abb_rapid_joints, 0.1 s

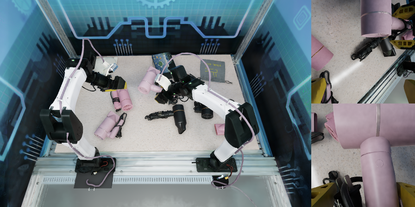R joints 32 94 71 -27 -21 -25, 336 -21 168, 31 63 -72, 90 -43 1, 65. L joints -2 95 91 -77 45 11, 318 177 239, 9 -70 -71, -33 -69 64, 92. Camera -172 -1 943, 50 0 -87, 0 -100 0
T_ROB_R: MoveAbsJ [32.0,94.3,71.2,-27.1,-21.2,-24.8], vmax, fine, tool0;
T_ROB_R: g_MoveTo 64.5;
T_ROB_L: MoveAbsJ [-1.6,94.8,91.3,-76.6,45.1,11.1], vmax, fine, tool0;
T_ROB_L: g_MoveTo 91.8;

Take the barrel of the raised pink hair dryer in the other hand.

T_ROB_R: MoveAbsJ [32.2,90.6,65.3,-24.6,-28.4,-29.3], vmax, fine, tool0;
T_ROB_R: g_MoveTo 23.9;
T_ROB_L: MoveAbsJ [-3.6,100.1,95.1,-73.6,49.5,3.2], vmax, fine, tool0;
T_ROB_L: g_MoveTo 92.8;
